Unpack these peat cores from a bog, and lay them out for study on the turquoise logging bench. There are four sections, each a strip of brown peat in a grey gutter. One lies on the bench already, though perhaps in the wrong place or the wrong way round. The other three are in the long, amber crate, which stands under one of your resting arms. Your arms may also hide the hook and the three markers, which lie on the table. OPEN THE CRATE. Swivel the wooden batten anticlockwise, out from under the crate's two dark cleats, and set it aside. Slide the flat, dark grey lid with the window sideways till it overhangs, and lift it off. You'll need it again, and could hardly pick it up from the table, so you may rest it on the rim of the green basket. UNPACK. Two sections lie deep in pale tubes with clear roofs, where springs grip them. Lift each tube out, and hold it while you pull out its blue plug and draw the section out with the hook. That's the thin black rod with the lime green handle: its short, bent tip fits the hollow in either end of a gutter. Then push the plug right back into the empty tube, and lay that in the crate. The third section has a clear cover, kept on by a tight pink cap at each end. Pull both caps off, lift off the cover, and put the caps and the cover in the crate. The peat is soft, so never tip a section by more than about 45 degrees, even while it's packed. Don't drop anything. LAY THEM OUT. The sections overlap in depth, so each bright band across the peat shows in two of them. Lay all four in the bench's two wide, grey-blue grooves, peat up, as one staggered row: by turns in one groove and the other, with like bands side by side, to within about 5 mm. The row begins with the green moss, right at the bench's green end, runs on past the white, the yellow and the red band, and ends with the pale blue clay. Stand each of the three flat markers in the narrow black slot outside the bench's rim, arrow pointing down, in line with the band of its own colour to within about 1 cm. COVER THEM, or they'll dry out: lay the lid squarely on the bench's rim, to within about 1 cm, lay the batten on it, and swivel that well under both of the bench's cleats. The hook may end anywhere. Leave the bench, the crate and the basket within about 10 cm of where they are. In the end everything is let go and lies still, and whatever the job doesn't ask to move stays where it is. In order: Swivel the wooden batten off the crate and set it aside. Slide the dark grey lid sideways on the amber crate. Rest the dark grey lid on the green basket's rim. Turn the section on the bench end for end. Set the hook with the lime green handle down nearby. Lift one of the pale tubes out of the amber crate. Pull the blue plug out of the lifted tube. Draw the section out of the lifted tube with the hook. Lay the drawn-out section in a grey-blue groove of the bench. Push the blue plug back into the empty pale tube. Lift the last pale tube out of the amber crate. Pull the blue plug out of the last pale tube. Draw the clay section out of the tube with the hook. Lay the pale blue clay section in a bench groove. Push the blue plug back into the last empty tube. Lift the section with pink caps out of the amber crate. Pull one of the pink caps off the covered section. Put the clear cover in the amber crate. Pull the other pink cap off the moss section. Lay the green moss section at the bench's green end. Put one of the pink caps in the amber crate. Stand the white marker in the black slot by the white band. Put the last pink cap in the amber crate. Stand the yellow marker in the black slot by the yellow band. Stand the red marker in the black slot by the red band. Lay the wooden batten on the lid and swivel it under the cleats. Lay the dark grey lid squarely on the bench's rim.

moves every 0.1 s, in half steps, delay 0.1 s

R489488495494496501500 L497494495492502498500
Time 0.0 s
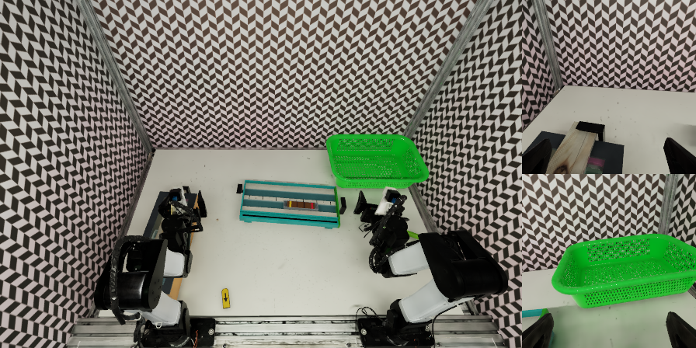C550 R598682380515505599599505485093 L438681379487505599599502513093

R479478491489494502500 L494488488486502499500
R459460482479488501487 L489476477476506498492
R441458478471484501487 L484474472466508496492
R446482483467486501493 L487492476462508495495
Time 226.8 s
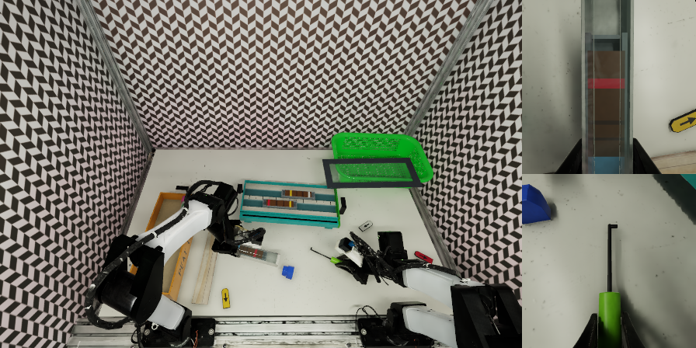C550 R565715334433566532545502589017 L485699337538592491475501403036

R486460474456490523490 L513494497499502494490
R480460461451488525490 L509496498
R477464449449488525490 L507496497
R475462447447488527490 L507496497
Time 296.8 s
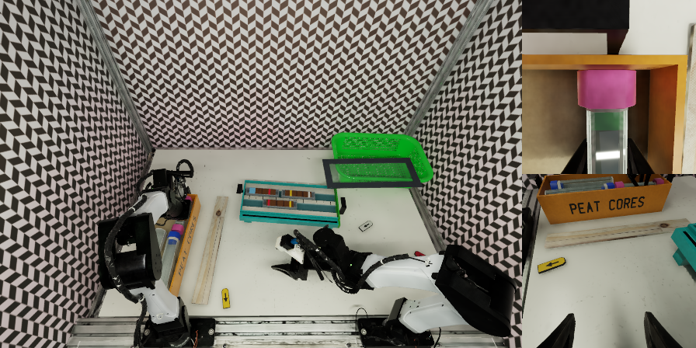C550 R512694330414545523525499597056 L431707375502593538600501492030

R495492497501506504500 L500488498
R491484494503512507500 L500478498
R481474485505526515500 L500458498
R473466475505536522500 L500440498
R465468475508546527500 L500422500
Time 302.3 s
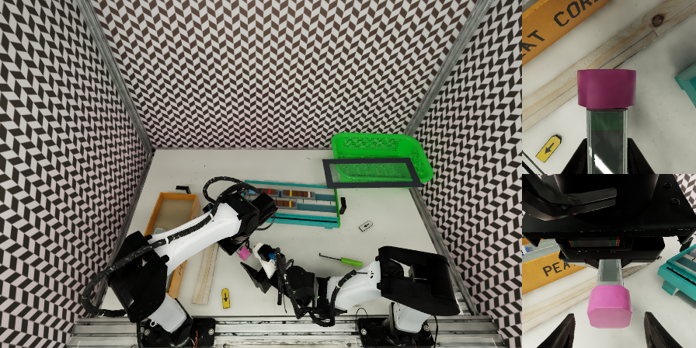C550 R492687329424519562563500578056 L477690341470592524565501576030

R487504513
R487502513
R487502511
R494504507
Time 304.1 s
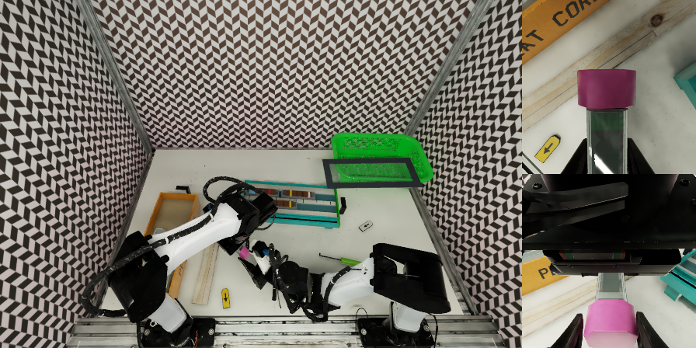C550 R489687331424520562563499578038 L478690341470592524565501576030

R500498500500500502489
R500498500500500502489
R500498500500500502489
R503502497498500500490 L495498503501500502490
R506506493 L488496507505500505490
R511512488499500498490 L483494510506498510490
R514514485497498495490 L481492512508498510490
R516516485497498495490 L478492513507498512490
R520518484497498493490 L476490515509498512490
R525520481497498493490 L474488516511498515490
R528522478497498493490 L469486517513498515490
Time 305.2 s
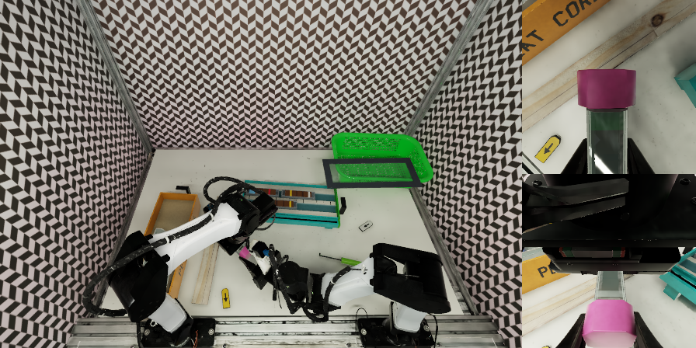C550 R489688331424520562563498578035 L478690341470592524565501576030

R526522475496498491490 L467486519512498517490
R522522478496498491490 L467486517510498517490
R519522482496500491490 L470488516509498514490
R516518485497500493490 L477490511507498512490
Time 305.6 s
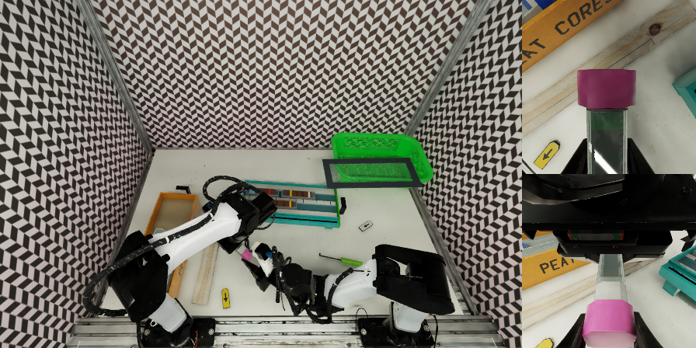C550 R491689330424522561562498578035 L476689342467591526564501577030

R513508489 L482492506504500509490
R511504490 L485492503504500509490
R511504490 L485494503503500507490
R508500492 L487494501503500507490
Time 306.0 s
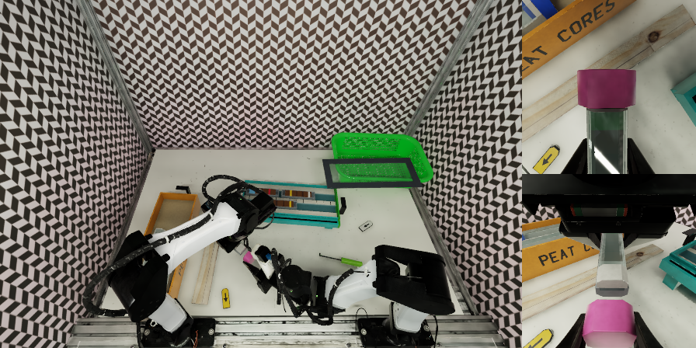C550 R492691329424524560562497579035 L475689343465590528564501577030

R505494497 L492496500
R504492501 L494498499
R502494500
hold
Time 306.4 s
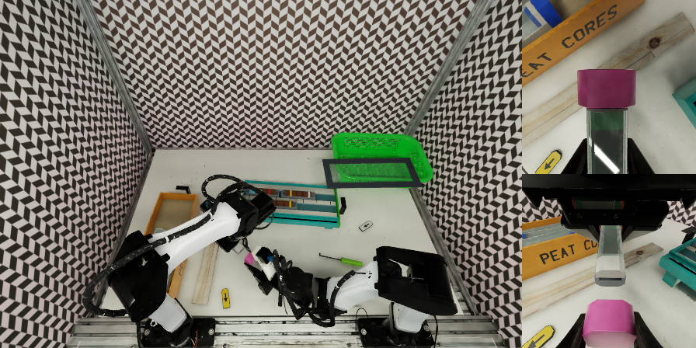C550 R493691328424524561562497578035 L473688344463588529564502577030

hold
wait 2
R513496499
R527492500498500500490
R550488506499500498490
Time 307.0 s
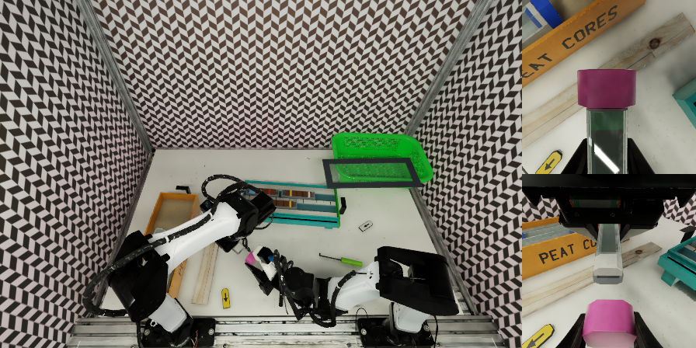C550 R494691328425524561562497578035 L473688344463588529564502577030

R564488515497500497490
R568510532495498495490
R566530550496498493490
R552544549496496491490
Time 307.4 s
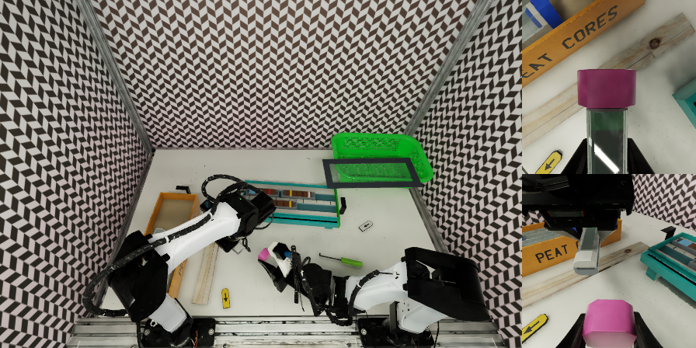C550 R505688330425524562564499577035 L473688344463588529564502577030

R530548548497492493490
R510546552499490498490
R502550554500490498490
R490552553500490498490
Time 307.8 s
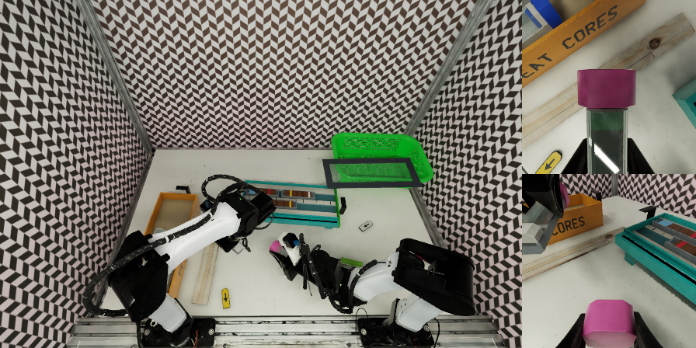C550 R513697340429531563566499575035 L473688344463588529564502577030

R476540552503488503490
R465530551505490505490
R470514540507490506490
R472512530507492506490
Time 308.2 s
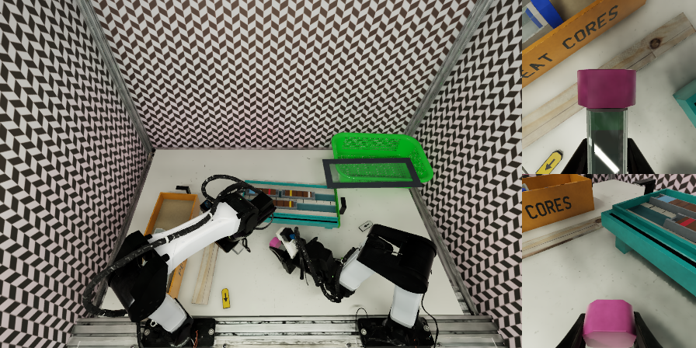C550 R512707348429535561565500576035 L473688344463588529564502577030

R476514525507492504490
R478522524506494501490
R482522523504496501490
R485516521504496501490
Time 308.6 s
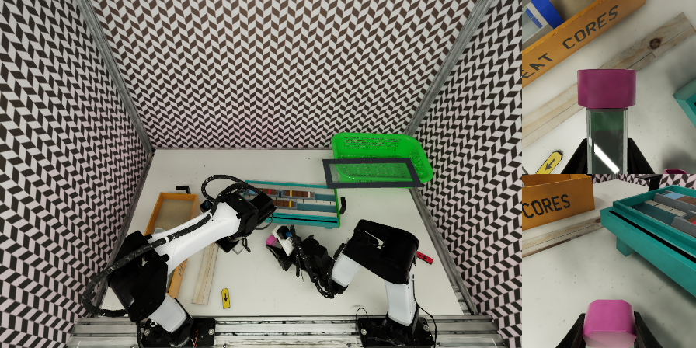C550 R509711351427534560564500577035 L473688344463588529564502577030

R485512519506496501490
R490516516504496501490
R493520513
R496522509
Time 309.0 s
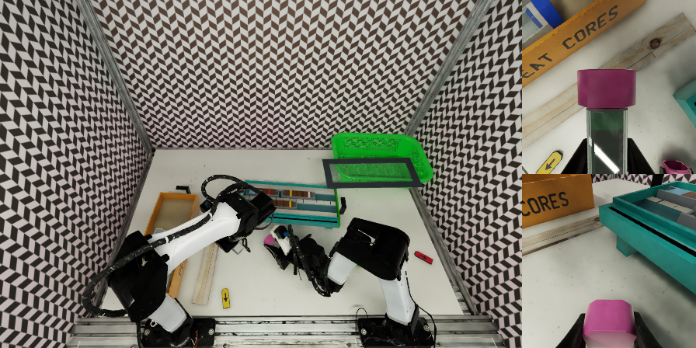C550 R508713352427533560563500577035 L473688344463588529564502577030

R496516509
R494508509506496501490
R493502511506498501490
R493502511506498501490
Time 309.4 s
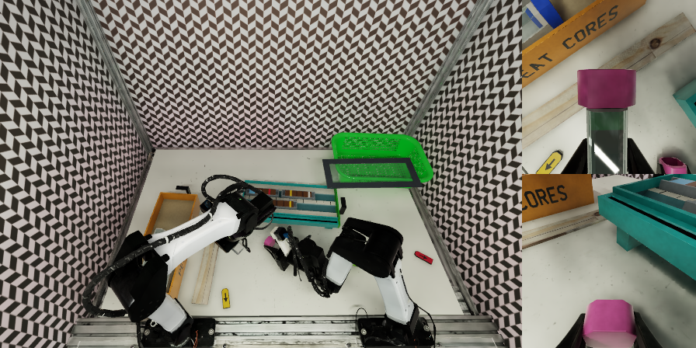C550 R508715352427533559563500578035 L473688344463588529564502577030

R496504509
R496506509
R498506508
R499502506
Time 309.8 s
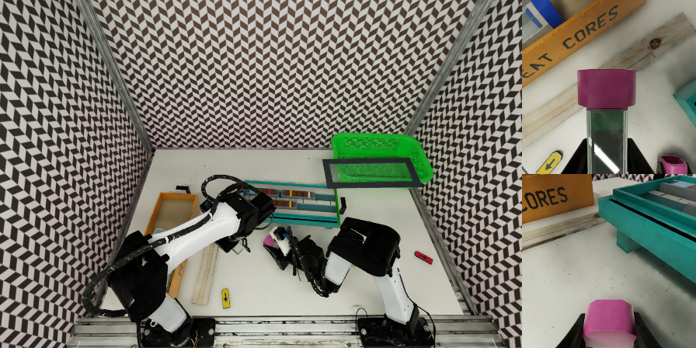C550 R507715353427532560563500578035 L473688344463588529564502577030

hold
hold
hold
hold
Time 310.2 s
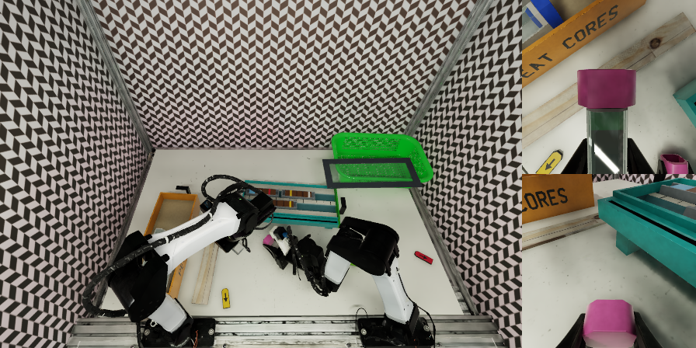C550 R507715353426531560562499578035 L473688343463588529564502577030

hold
R502500500498500500520
R502500500498500500520
R500500500498500500514
